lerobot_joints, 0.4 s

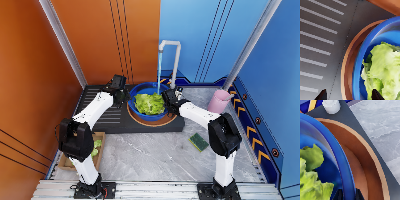R joints 32 114 86 -25 30 48, 471 -108 129, 71 -14 -69, -37 -91 -20, 15. L joints -16 103 90 -42 -7 -36, 459 199 189, 58 -4 -81, 31 -92 26, 54. Camera -121 31 860, 65 1 -76, 1 -100 0
{"right_j1.pos": 32.5, "right_j2.pos": 113.7, "right_j3.pos": 85.7, "right_j4.pos": -24.9, "right_j5.pos": 29.7, "right_j6.pos": 48.5, "right_grip.pos": 16, "left_j1.pos": -16.1, "left_j2.pos": 103.1, "left_j3.pos": 90.4, "left_j4.pos": -42.4, "left_j5.pos": -6.8, "left_j6.pos": -36.5, "left_grip.pos": 57}

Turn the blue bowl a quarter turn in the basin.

{"right_j1.pos": 40.5, "right_j2.pos": 119.4, "right_j3.pos": 96.9, "right_j4.pos": -49.5, "right_j5.pos": 42.6, "right_j6.pos": 79.7, "right_grip.pos": 9, "left_j1.pos": -16.1, "left_j2.pos": 103.1, "left_j3.pos": 90.4, "left_j4.pos": -42.4, "left_j5.pos": -6.8, "left_j6.pos": -36.5, "left_grip.pos": 58}
